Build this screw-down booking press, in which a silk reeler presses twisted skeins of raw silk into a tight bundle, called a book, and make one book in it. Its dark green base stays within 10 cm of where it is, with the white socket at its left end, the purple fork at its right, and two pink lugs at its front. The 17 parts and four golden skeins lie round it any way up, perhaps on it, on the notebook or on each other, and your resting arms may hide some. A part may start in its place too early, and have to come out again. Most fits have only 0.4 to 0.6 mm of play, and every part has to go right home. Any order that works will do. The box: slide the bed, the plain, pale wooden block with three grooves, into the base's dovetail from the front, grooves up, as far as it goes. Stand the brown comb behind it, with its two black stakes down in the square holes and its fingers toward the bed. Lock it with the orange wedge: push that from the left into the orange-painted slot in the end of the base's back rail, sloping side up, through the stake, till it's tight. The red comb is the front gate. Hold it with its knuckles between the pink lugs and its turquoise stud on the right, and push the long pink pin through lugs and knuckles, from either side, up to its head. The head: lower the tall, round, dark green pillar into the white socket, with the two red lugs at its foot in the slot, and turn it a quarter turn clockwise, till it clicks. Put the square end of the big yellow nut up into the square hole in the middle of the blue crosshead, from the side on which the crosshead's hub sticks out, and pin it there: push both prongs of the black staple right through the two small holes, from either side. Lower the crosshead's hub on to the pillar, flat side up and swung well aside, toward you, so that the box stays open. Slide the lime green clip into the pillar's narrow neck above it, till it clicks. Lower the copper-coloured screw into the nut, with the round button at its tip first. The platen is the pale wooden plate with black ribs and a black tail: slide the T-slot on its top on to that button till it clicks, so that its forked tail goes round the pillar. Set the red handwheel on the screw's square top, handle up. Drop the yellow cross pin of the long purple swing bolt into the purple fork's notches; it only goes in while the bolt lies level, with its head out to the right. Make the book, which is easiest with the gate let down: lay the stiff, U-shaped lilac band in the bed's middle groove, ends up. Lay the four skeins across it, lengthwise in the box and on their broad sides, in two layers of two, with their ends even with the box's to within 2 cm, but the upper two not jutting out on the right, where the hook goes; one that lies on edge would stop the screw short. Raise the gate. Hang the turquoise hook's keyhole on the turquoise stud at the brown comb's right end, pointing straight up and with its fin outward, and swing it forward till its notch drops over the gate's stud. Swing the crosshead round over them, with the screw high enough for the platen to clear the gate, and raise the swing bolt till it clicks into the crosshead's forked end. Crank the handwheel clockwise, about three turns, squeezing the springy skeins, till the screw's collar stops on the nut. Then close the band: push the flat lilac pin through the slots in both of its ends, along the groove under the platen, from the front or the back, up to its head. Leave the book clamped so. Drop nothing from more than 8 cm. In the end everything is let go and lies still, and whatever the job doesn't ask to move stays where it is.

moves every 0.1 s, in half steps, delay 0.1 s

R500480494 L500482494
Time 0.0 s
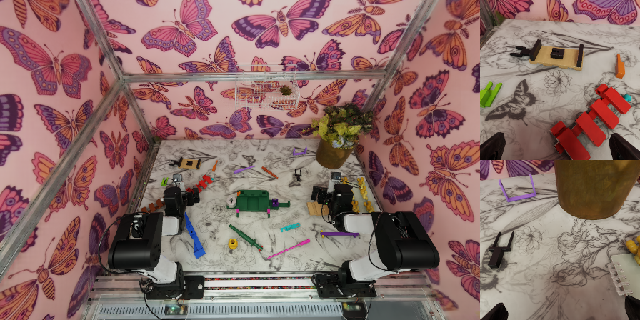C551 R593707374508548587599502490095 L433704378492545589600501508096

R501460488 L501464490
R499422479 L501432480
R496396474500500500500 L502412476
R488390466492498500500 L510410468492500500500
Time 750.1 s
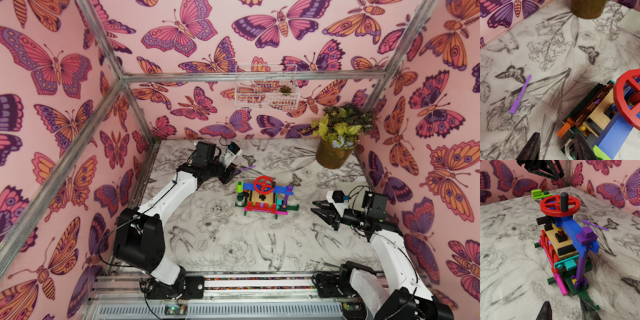C551 R565678336415527545546499589023 L495673379564561546560497420033

L480536545515528489500
L481540543515528491500
L481540543515526491500
L481540543515526491500
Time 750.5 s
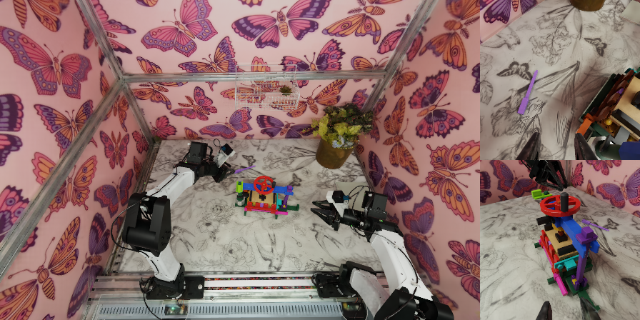C551 R565678336415527545546499589023 L489684387569560541553496415033

L478542544517524490500
L478544544515524489500
L477548542515524491500
L477546542515524491500
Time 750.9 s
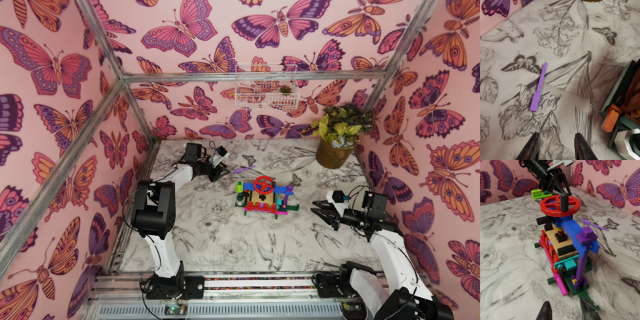C551 R565678336415527545546499589023 L483694394573558537548497412033

L477544540515524491500
L488526524513520491500
L499526520510518492500
L511524515508516492500
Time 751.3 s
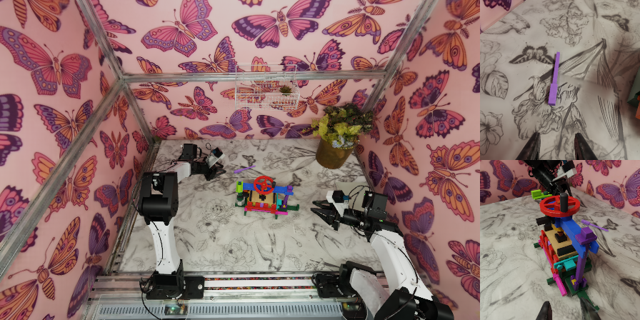C551 R565678336415527545546499589023 L478703401575556535543499410033

L511526521508516492500
L511528515506514491500
L510518509504512493500
L515508504504510493500
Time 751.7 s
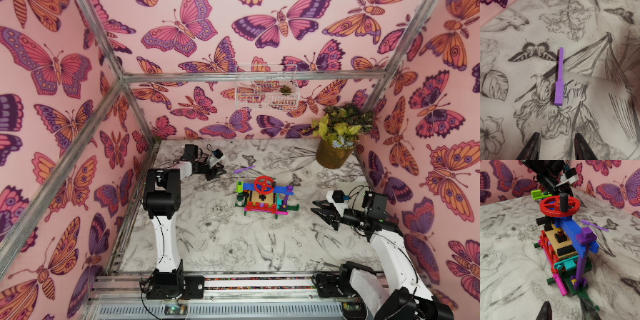C551 R565678336415527545546499589023 L479709405577555533539500408033

L520500503504510493500
L524500502504508493500
L524504502504508493500
L529508499502508492500
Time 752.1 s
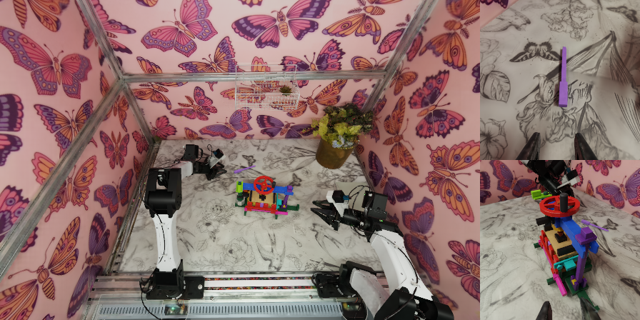C551 R565678336415527545546499589023 L479710406577554533539501408033

L529508499500508492500
L523506500500506494500
L516502500500506494500
L513498499500504494500
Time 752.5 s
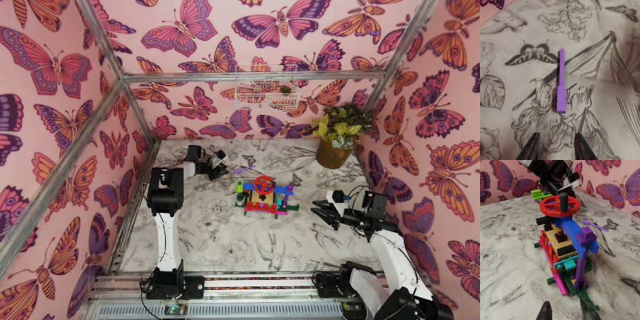C551 R565678336415527545546499589023 L482711407578554532537502407033

L511498497500504494500
L512500495500504494500
L512502493500506494500
L510502492497506495500
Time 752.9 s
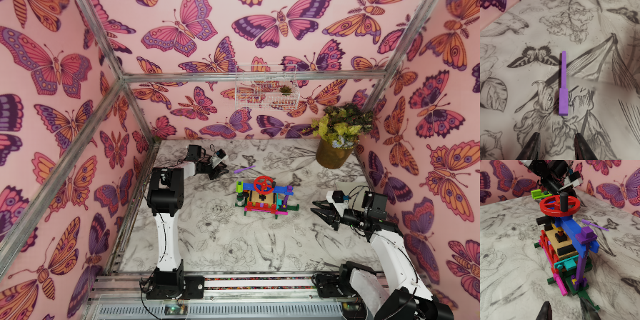C551 R565679336415527545546499589023 L482711408578553533537502407033

L508504492497504495500
L505500495
L503498497
hold
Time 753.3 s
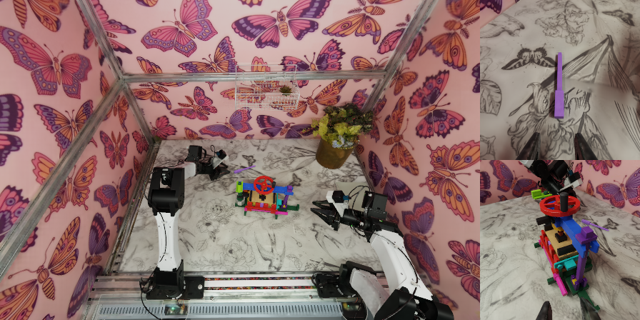C551 R565679336415527545546499589023 L483711407580552531536501407033

hold
hold
hold
L505514503
L513526505
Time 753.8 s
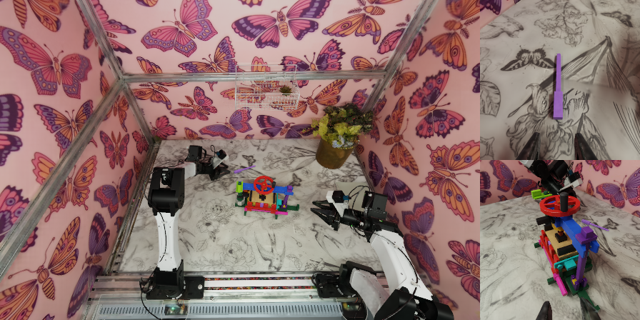C551 R565679336415527545546499589023 L483711407580551531536500407033

L524534510
L530536512
L521522514
L518512519503498503500
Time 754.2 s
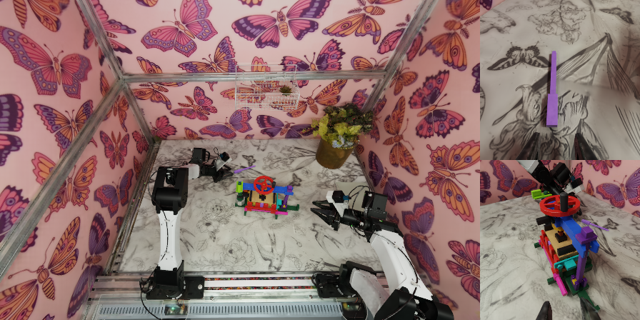C551 R565679336415527545546499589023 L488716406581551528534498406033

L512506524507496504500
L512508526507496506500
L507510520505494505500
L506512518503494505500
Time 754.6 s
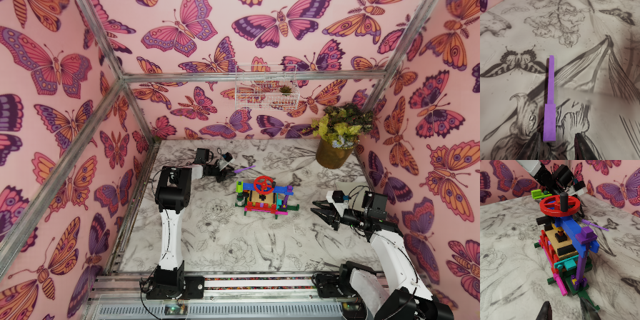C551 R565679336415527545546499589023 L491717407582550528533499406033

L503510519503494505500
L505512520503494505500
L509514521503494505500
L510514519503494505500
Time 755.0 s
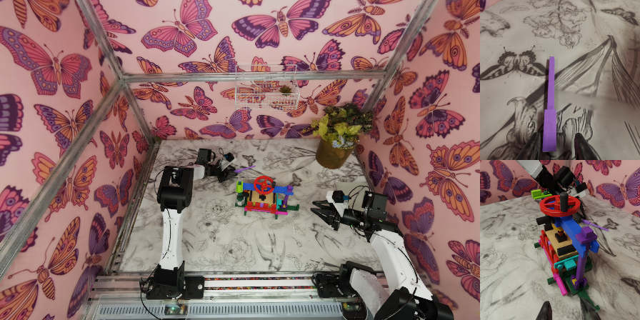C551 R565679336415527545546499589023 L493718408582550528533499406033

L504508517503494505500
L497506518503494505500
L494502517505494505500
L492502516505494505500
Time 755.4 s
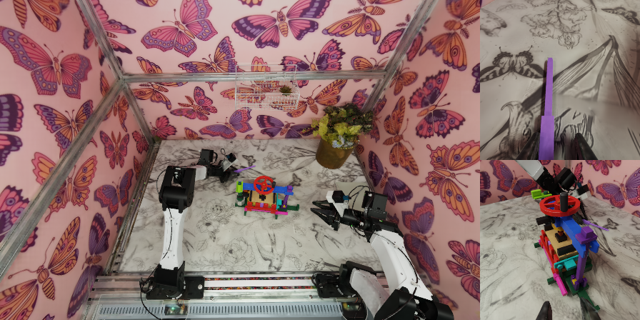C551 R565679336415527545547499589023 L495719409582550528533498406033

L492504515505494505500
L492504515503496505500
L493504513503496505500
L494502509
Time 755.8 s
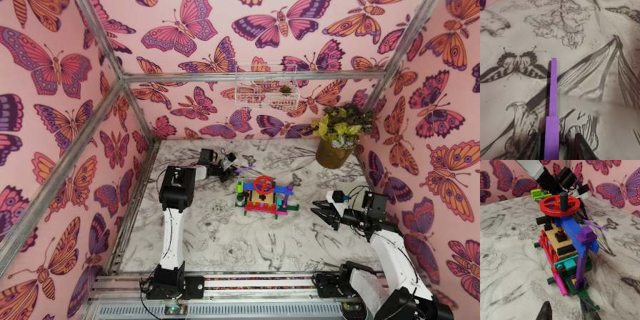C551 R565679336415527545547499588023 L494719410581551530534500406033

L495504503
L496502501
hold
hold
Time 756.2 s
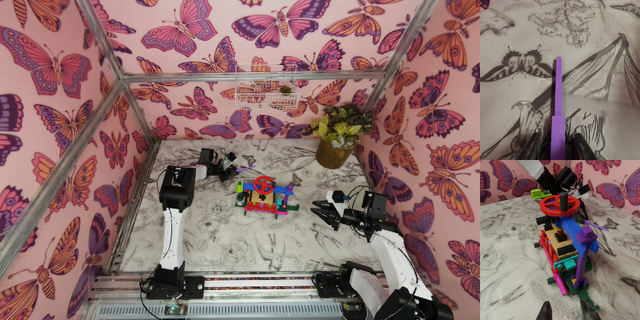C551 R565679336415527545547499588023 L494720411580552531536501407033

hold
L500500498498500500467
L500500498500500500467
L500500498500500500486
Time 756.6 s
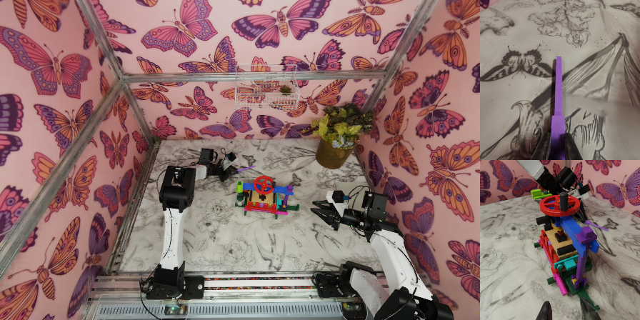C551 R565679336415527545547499588023 L494720411580552531536501407013

L500500498500500500490
L500500498500500500490
L500500498500500500490
R485510500499500498500 L500480498
R468522502497500495500 L500458498
R449536506496502493500 L495430495
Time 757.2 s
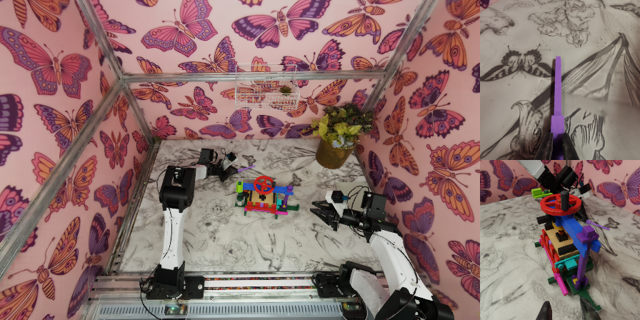C551 R564680335415528544545500589023 L494720411580552531536501407011

R442538516496506491500 L492404490
R456526526498510491500 L494396492
R464518534502514492500 L479400478509494498490
R466518537504516493500 L460416461509488498490
